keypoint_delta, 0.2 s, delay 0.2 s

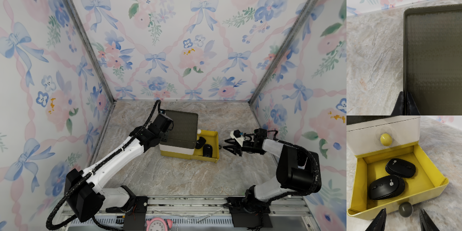R 325 764 409, -82 45 35, 43 7 90, 45. L -62 636 419, 4 73 68, 98 9 -15, 4. Camera 859, 1 77 64, 100 -1 0

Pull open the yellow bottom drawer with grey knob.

R457456486537551538601570516 L500500500496500501504500499
